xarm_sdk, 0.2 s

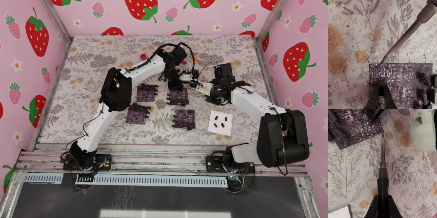R 312 -230 80, 50 14 -85, 84 -32 44, 15. L 373 -99 24, -2 -37 -93, -100 -7 5, 9. Camera -168 -40 832, 46 2 -89, 2 -100 -2
right.set_servo_cartesian([312.3, -229.9, 79.6, 152.7, -16.3, 77.2])
right.set_gripper_position(131)
left.set_servo_cartesian([372.6, -98.7, 24.1, 176.9, -21.8, -85.1])
left.set_gripper_position(79)

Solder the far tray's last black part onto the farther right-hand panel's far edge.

right.set_servo_cartesian([312.3, -229.8, 79.6, 152.6, -16.4, 77.3])
right.set_gripper_position(0)
left.set_servo_cartesian([378.0, -106.5, 30.8, 179.4, -23.0, -85.6])
left.set_gripper_position(0)
